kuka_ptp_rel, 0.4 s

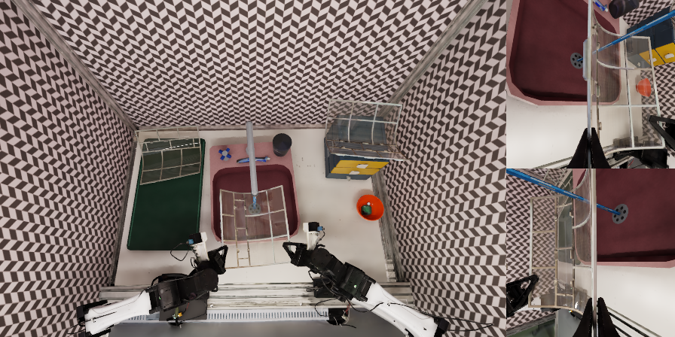R joints 55 39 36 -31 -1 69, 150 -85 205, 45 70 -56, 0 -62 -78, 2. L joints -73 37 44 -49 -28 -80, 140 127 222, 63 -49 -60, 8 -73 67, 1. Camera 89 27 1150, 35 0 -94, -1 -100 0

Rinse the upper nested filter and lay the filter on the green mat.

R: PTP_REL {A1 -0.03, A2 0.19, A3 -0.03, A4 0.19, A5 -0.04, A6 -0.01}
R: GRIP(0.0)
L: PTP_REL {A1 0.16, A2 0.06, A3 0.01, A4 0.10, A5 0.14, A6 0.09}
L: GRIP(0.0)
